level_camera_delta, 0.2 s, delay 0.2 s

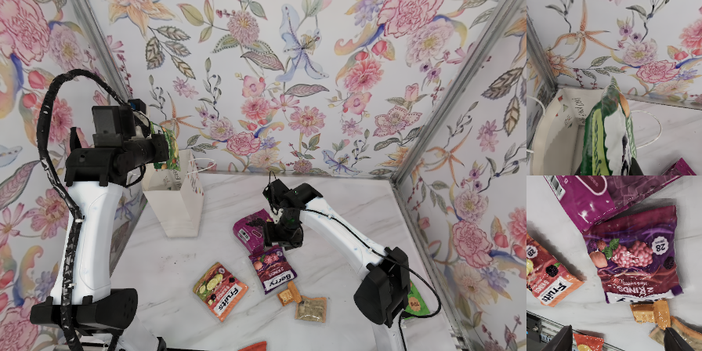R 42 687 348, -24 97 -7, 96 25 15, 66. L -278 408 502, 2 52 85, 99 -11 4, 26. Camera 834, 0 72 69, 100 0 0

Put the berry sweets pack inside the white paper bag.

R502536497505479482501 L471520512490501511497
